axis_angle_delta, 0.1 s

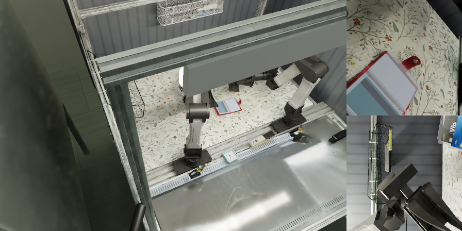R 250 -92 183, 32 95 -1, -1 -1 -100, 0. L 226 49 79, 1 -92 -40, -67 -30 68, 18. Camera -483 624 1173, 55 -24 -80, -40 -91 0

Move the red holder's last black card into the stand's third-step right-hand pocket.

left position: 0.2 -1.0 4.5; rotation: -0.84 0.34 0.42 11.7; gripper: 2.4
